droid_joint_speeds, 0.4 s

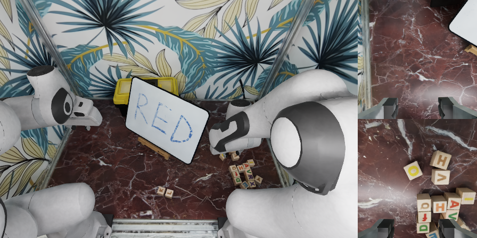R joints -14 -7 19 -165 -3 145 42, 303 -289 123, -21 -9 -97, 20 -98 5, 46. L joints 17 -33 -10 -163 -6 131 59, 329 354 263, 0 0 -100, 0 -100 0, 44. Camera -102 -45 882, 62 0 -79, 2 -100 2

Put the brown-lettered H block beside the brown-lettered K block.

[-0.01, 0.33, -0.19, 0.32, 0.04, 0.05, 0.16, 0.39, 0.00, 0.00, 0.00, 0.00, 0.00, 0.00, 0.00, 0.44]
